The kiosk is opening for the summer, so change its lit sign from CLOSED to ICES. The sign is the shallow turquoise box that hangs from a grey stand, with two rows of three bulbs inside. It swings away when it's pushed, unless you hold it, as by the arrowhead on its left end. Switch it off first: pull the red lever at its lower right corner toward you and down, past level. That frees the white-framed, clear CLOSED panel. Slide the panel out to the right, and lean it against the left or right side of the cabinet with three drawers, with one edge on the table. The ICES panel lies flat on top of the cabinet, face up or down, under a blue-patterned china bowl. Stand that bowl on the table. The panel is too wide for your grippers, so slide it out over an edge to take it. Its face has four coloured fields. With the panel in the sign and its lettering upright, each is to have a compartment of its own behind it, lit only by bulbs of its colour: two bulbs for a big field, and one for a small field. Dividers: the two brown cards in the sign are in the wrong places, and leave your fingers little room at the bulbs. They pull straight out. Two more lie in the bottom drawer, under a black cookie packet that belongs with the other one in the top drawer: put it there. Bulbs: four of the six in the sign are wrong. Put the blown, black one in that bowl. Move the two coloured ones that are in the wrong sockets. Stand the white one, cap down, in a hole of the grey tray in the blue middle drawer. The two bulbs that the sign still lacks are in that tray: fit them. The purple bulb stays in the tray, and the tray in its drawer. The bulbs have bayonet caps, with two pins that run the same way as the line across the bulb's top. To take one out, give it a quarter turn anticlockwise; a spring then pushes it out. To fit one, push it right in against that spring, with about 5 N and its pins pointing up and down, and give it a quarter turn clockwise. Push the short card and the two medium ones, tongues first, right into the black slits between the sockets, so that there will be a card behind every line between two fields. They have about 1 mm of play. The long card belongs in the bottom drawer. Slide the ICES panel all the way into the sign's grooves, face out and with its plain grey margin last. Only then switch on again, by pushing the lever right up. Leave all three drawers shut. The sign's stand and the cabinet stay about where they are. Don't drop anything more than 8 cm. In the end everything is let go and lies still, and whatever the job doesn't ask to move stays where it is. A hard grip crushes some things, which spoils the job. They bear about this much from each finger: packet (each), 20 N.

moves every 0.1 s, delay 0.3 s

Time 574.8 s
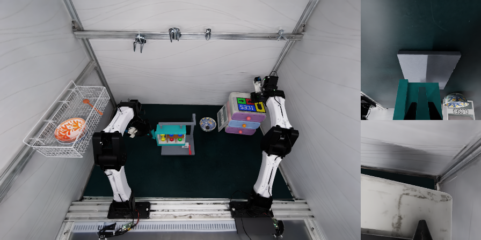C551 R631661431516567572596473503000 L465688370542591498501502600010

R525485486499499491500
R523489487499500493500
R519491489499501494500
R515492491500501495500
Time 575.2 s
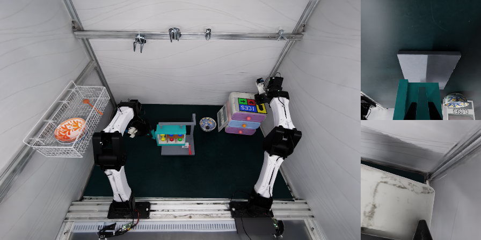C551 R637661429519567571593465508000 L465688370542591498501502600010

R511493493501501497500
R509495495
R507496495501502499500
R505498495
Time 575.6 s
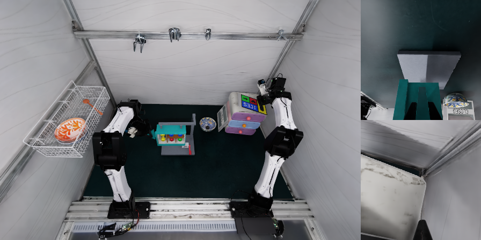C551 R640663428522568570591460510000 L465688370542591498501502600010

R504497494
R504497494
R504497494
R503497494
